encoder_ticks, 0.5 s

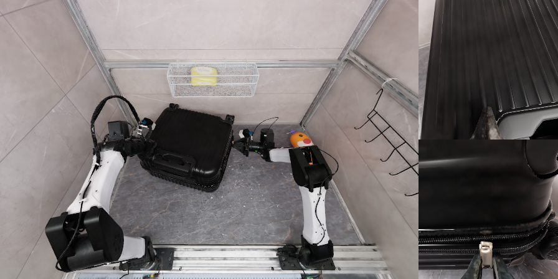R joints 10 135 81 30 -61 -21, 509 -69 89, 29 94 -20, 95 -30 -3, 13. L joints 12 84 73 -39 26 26, 398 311 232, 65 -33 -69, -42 -91 4, 0. Camera -48 63 802, 64 0 -77, 0 -100 0
2160,3583,2966,2388,1355,1815,13,2183,3006,2873,1609,2348,2346,0

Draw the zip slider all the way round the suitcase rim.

2163,3582,2966,2385,1354,1815,13,2179,3016,2851,1603,2331,2338,0
